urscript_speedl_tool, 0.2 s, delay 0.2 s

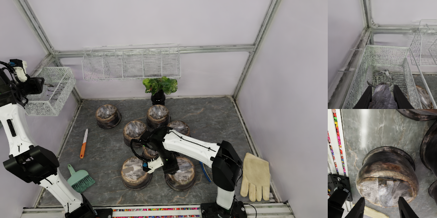R 18 764 298, 18 98 -10, -21 14 97, 50. L -595 484 608, -4 33 94, 100 0 5, 32. Camera 893, -2 76 65, 100 2 0

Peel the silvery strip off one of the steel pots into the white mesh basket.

speedl(in_tool([0.000, 0.000, 0.000, 0.00, 0.00, 0.00]), a=5) # right
rq_move(117) # right
speedl(in_tool([-0.005, 0.000, 0.003, -0.02, -0.01, 0.00]), a=5) # left
rq_move(129) # left
